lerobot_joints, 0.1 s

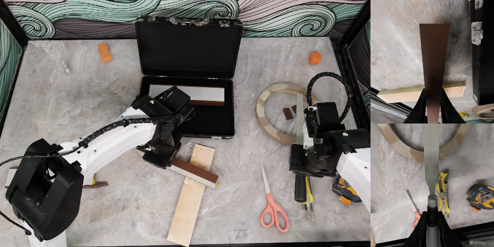R joints 5 78 52 -55 4 14, 249 -295 95, 17 -6 -98, -17 -98 3, 20. L joints -39 113 85 -60 6 -103, 278 52 64, -4 -10 -99, 90 -44 1, 22. Camera -1 7 840, 45 0 -89, 0 -100 0
{"right_j1.pos": 4.7, "right_j2.pos": 78.2, "right_j3.pos": 52.0, "right_j4.pos": -55.3, "right_j5.pos": 3.7, "right_j6.pos": 14.3, "right_grip.pos": 21, "left_j1.pos": -39.1, "left_j2.pos": 113.5, "left_j3.pos": 84.7, "left_j4.pos": -59.7, "left_j5.pos": 6.3, "left_j6.pos": -103.4, "left_grip.pos": 24}

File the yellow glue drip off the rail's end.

{"right_j1.pos": 15.1, "right_j2.pos": 72.2, "right_j3.pos": 49.4, "right_j4.pos": -58.7, "right_j5.pos": 7.0, "right_j6.pos": 29.9, "right_grip.pos": 0, "left_j1.pos": -39.1, "left_j2.pos": 113.8, "left_j3.pos": 84.6, "left_j4.pos": -59.8, "left_j5.pos": 5.7, "left_j6.pos": -103.6, "left_grip.pos": 0}
